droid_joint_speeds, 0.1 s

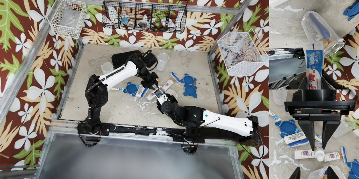R joints 78 50 45 -36 46 6, 169 -89 228, 80 36 -47, 56 -73 40, 39. L joints -45 110 102 -62 37 -80, 237 -71 193, -24 -62 -75, 54 -73 42, 18. Camera -178 43 944, 47 2 -88, 7 -100 2

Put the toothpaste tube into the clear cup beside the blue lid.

[0.01, 0.00, 0.01, -0.02, -0.01, 0.01, 0.57, 0.00, 0.03, 0.04, -0.03, 0.00, 0.00, 0.84]
